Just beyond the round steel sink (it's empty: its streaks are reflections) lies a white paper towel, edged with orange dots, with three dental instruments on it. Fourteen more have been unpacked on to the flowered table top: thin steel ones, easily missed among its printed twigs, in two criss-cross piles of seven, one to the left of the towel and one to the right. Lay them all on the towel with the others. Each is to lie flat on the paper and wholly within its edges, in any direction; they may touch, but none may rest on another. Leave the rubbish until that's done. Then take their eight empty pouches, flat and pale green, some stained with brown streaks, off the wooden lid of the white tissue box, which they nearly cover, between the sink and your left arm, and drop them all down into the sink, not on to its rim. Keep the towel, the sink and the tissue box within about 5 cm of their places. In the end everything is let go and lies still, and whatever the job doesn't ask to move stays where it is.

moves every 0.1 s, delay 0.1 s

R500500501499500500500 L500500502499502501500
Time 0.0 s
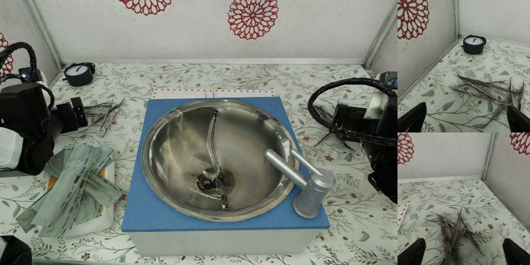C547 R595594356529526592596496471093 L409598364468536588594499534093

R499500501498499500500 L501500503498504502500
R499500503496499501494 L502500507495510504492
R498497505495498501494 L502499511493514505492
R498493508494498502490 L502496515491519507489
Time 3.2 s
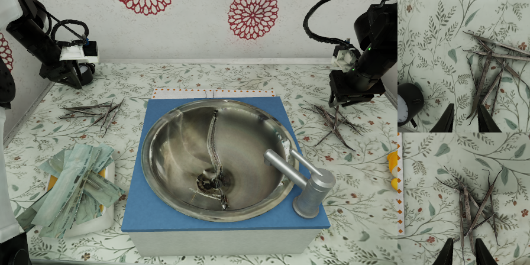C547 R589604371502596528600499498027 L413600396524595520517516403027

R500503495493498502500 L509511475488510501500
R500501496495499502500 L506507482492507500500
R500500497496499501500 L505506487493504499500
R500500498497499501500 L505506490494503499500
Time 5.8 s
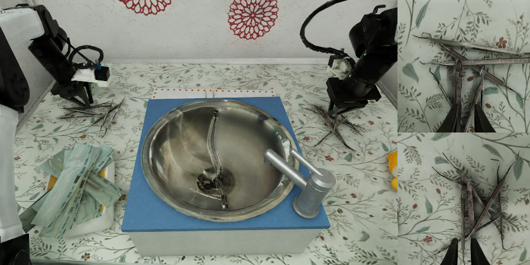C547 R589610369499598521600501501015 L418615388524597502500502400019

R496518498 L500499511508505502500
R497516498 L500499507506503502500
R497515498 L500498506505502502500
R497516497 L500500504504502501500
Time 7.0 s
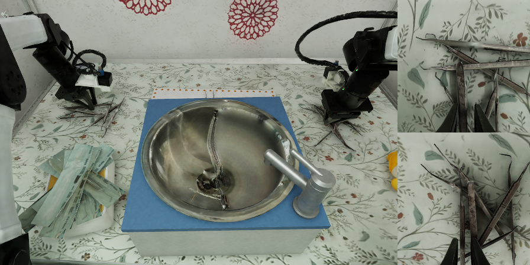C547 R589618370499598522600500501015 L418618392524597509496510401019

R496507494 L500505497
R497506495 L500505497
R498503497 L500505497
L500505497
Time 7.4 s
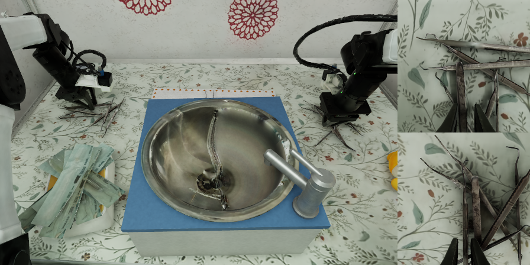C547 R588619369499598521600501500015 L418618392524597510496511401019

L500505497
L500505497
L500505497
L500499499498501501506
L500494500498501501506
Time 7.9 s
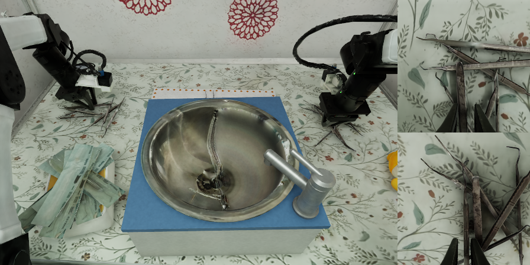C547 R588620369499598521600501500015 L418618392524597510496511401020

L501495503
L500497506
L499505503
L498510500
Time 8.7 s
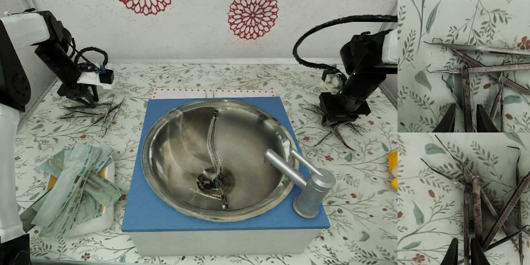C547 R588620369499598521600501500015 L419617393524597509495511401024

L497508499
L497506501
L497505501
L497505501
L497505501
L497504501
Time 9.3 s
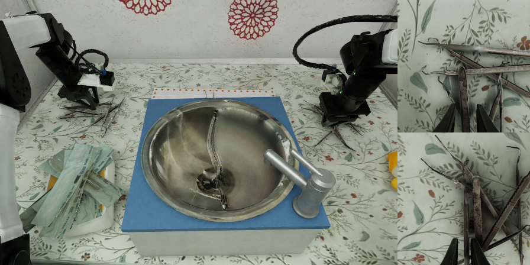C547 R588620369499598521600501500015 L419619393524597508495510401024

L497501501
L498498502
L498498501
L499498501
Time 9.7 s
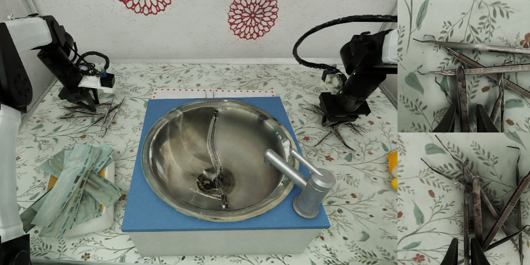C547 R588620369499598521600501500015 L419620393523597508495509401024

hold
hold
hold
R500500500500500500484 L500500499500500500476
R500500499500500500484 L500500499500500500476
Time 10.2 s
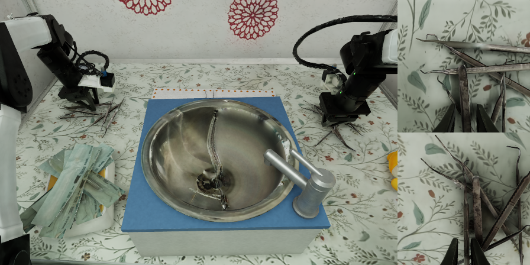C547 R588620369499598521600501500011 L419619393523597508495510401017

R500500500500500500494 L500500499500500500491
R500500499500500500494 L500500499500500500492
R500500500500500500494 L500500499500500500492
hold
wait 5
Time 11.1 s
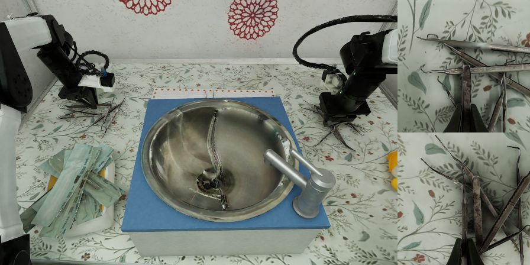C547 R588620369499598521600501500007 L419619393523597508495510401009

hold
hold
hold
R498499497 L499492499
R497498495 L500484499
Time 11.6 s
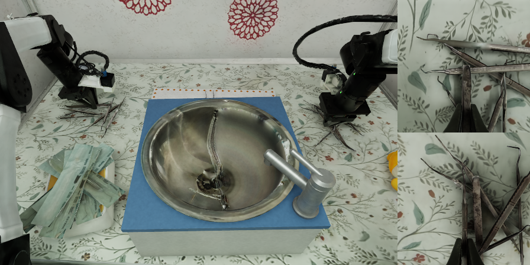C547 R588620369499598521600501500007 L419619393523597508495510401009

R495496493 L501469499499498500492
R494493491 L503455501499496499492
R496493491 L504461503500497499492
R498488493 L511473499497492497492
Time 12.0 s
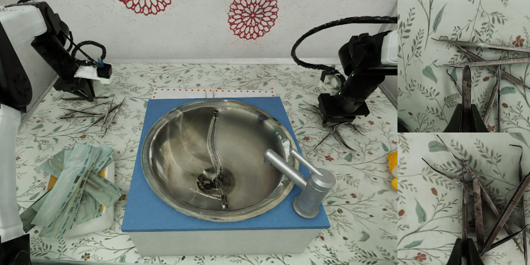C547 R587620368500598521600500501007 L418610394522597511496512401009

R500482495 L519486493493488495492
R500474498 L529490496492482493492
R500466501 L536487501493478492492
R499458508503501500494 L541486505494475491492
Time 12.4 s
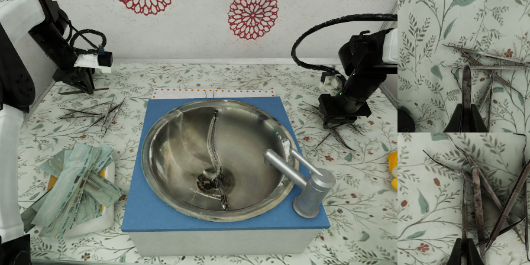C547 R586618365499598518600500501007 L422605393522597508507507400009

R498453511505501500494 L542484507495473490492
R494456513505502500494 L543484508495471490492
R491462513505502501494 L543483509495470490492
R485469515504503501494 L544483510495470490492
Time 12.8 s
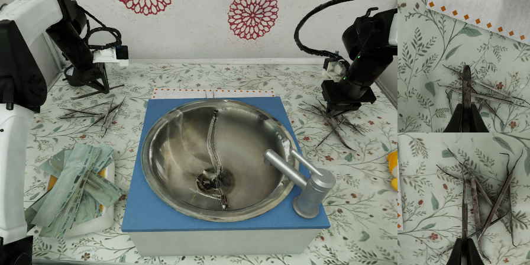C547 R585609368499598519600501501007 L433605393525597505530497405009

R481474517504504501494 L545483510495470490492
R475479522505505500494 L546483511495470491492
R471487524504505500494 L546483512495470491492
R469495523503506500494 L547484514496470491492
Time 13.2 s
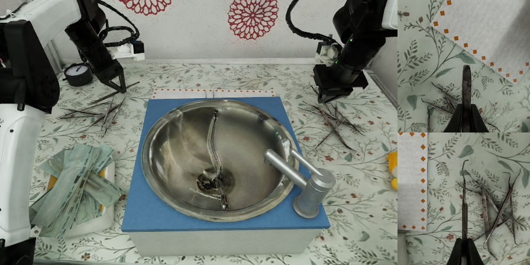C547 R578602373499597524600501501007 L445604392528596503554487417009

R470498523503507500494 L547488514496469490492
R470497523503508500494 L548493513495469490492
R470496525504508500494 L549494513495469490492
R473498523504507500494 L550491514496470490492
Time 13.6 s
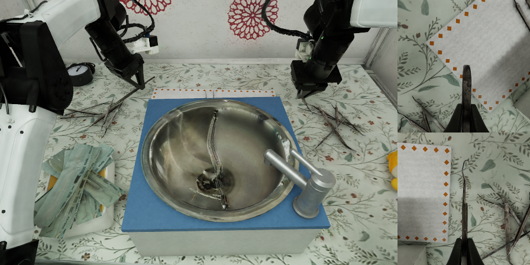C547 R567602379499597525600501498007 L458603393531595505573479435009

R476502520504507500494 L551492514496470490492
R483506516503506499494 L552493514496470490492
R487508516503506499494 L552495515497470490492
R493504514504505499494 L538496515499477492492
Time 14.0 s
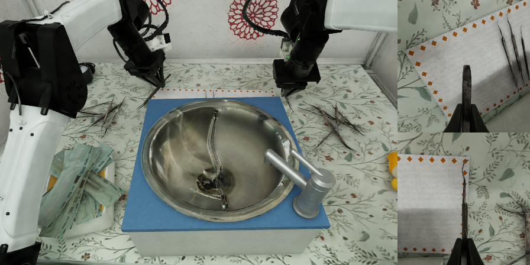C547 R558605383500597525600501495007 L473602393534594507586472458009

R495507515505504500494 L538499516499478492492
R496510515506503500494 L539503516499477492492
R497512514505503500494 L534504516500480493492
R499522511503503500494 L538508516500482493492
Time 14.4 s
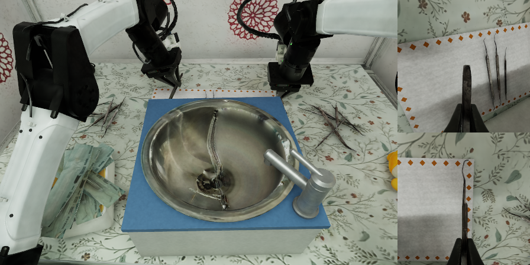C547 R556607385501596527600501494007 L484602394537592511591466478009

R499528510503502500494 L539514516500482494492
R500522509503502500494 L528514515500486495492
R500518510503502500494 L520518515501490497492
R500511512504502500494 L512516515503493497492
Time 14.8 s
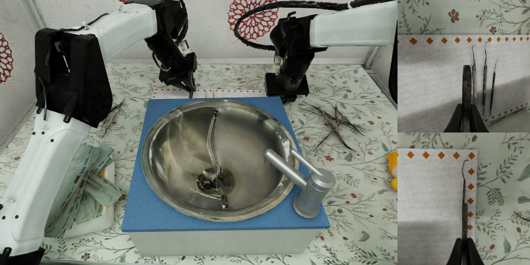C547 R556615384501597526600501493007 L494608394538592512592462492009

R500509511504502500494 L509518515503494498492
R500511508503502500494 L507520513502495499492
R501510507503502499494 L507514513503497499492
R501509507503502499494 L507513511503498499492
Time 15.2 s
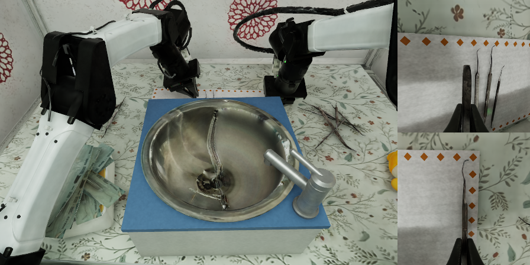C547 R556618385501596527600501493006 L495613395538592512592462497009

R501507508503502499494 L507512510504499499492
R500506508503502500494 L507511509504499499492
R501506507 L506511509504499499492
R501507507 L507507510505499498492
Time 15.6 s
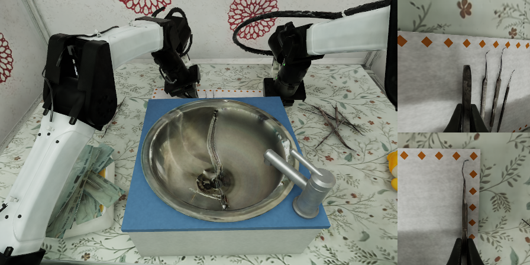C547 R556619385501596528600501493006 L495618395538592512593462498009

R501507507 L508506510505499498492
R501506507 L507502510505499498492
R501505506 L507499510505499498492
R501504506 L506499509504500499492
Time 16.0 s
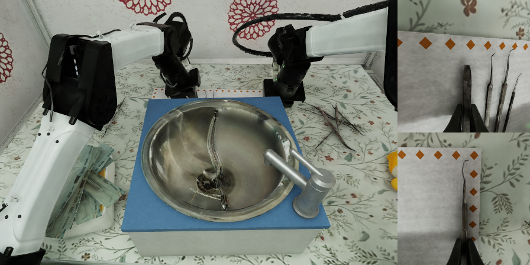C547 R556620386501596528600501493006 L495620395538592512592462499009

R501503506 L506499508504500499492
R501503506 L506499508504500499492
R501502505 L506499508504500499492
R501501504 L505499507503500499492
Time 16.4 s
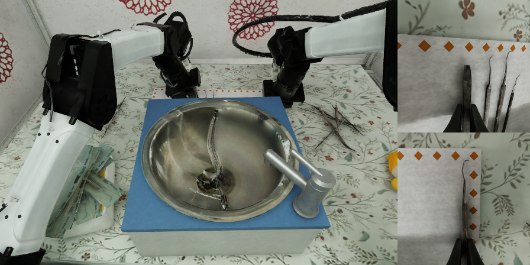C547 R556621386501596528600501492006 L495620396539591513592461498009

R501500503 L504500505
R501499502 L502500504
L502499503
L501499503
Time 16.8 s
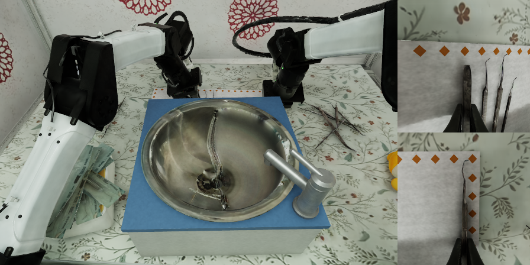C547 R556621387502596529600501491006 L496620397539591515592461498009

L501500502
hold
hold
hold
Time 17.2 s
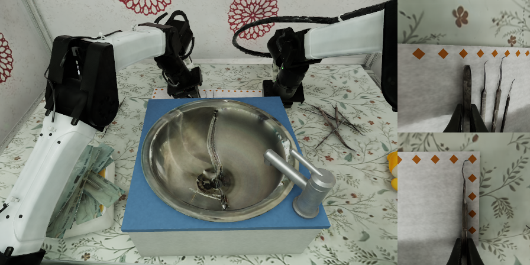C547 R556621387502596529600501491006 L496620397539591515592461498009

R500499500500499500514 L500500500500500500514
R500499500500499500509 L500500500500500500508
R499499500500499500507 L500500500500500500506
L498501498
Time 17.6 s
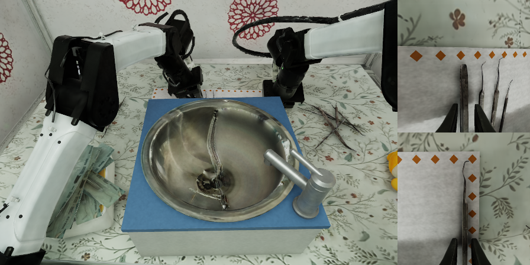C547 R556621387502596529600501491016 L497620398540590516592460497018

L498501498
L498501498
L498501498
R500494500 L498493498
R500489501 L498486498
R500477500 L496470498
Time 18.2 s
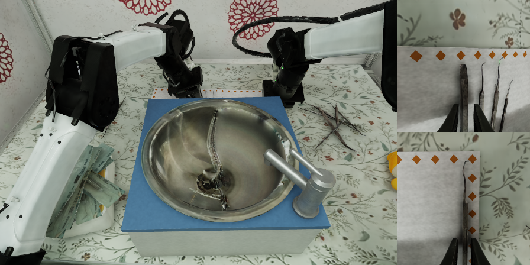C547 R556621387502596529600501491016 L497619398540590516592460497017

R500465500 L494457498501500500500
R504458498500501500500 L482459492499499503500
R509454496499502500500 L469466484496499506500
R516459494499504500500 L458471480495499508500
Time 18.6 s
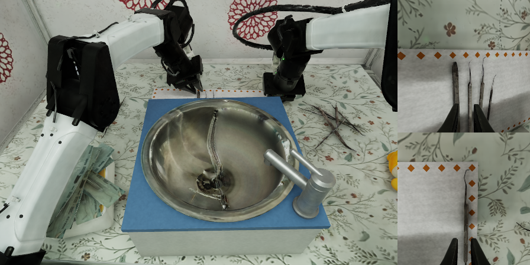C547 R556615388502596529600501491016 L496612397539591516592461497017

R523463493499505500500 L450466482497499508500
R529469492499507501500 L447466483499499509500
R522475494500505501500 L462471488501500506500
R524477494501506501500 L464477487500501507500
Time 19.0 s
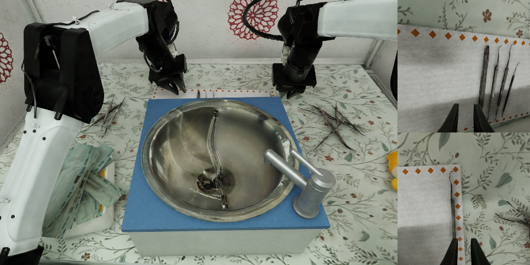C547 R562609387504596526599500486016 L483608393530595512595469502017

R527478495501507501500 L462481485500501507500
R534478494501509502500 L456482481499501508500
R529480494500508501500 L462480486500500506500
R529483492500509502500 L461477489502500507500
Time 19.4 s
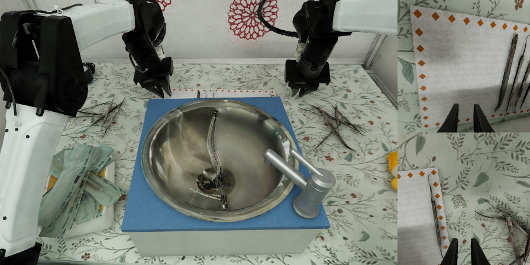C547 R571607386506597525598500480016 L472608389523597508597476504017

R528486490499509502500 L460479487501500507500
R533485491500510502500 L455481482500501508500
R527486491500509502500 L463481487501500506500
R528487490499509502500 L461481487501500507500
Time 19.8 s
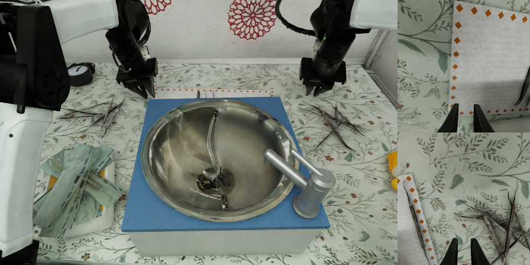C547 R580606385507597523596499472016 L461607387517598507598483505017

R527489489499509502500 L461482485500501508500
R531490489499510502500 L456484481499501508500
R526489490499508502500 L463484484500501507500
R523492490499508502500 L461485484500500507500
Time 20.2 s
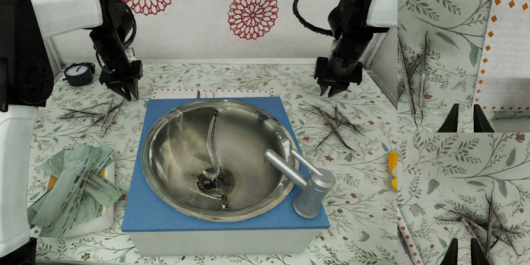C547 R590606384509597521593499464016 L450607384510599505599490507017

R519493491500507502500 L462485484500501507500
R518494492500506502500 L461487483500501507500
R515495492500505502500 L468486488501501506500
R511500493500505502500 L474490490501501505500
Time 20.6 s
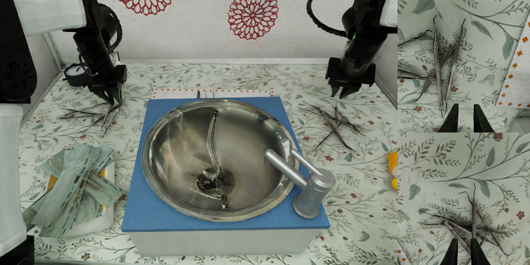C547 R596606382510597520591499459016 L439607380503600502600496508017

R506505493500503502500 L480493493502502504500
R504507495500503502500 L482495492502502503500
R504505497501503502500 L484492494503501502500
R504503499502502502500 L488491497504501502500
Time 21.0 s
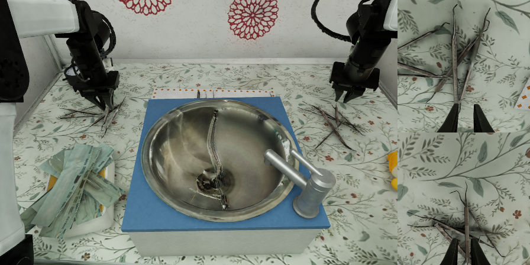C547 R599609381510598518590498457016 L434610378500600500600500507017

R502505498502502502500 L492490499504501501500
R501506497 L495491499504501501500
R500505498 L496493499503501501500
R500503499 L496494498
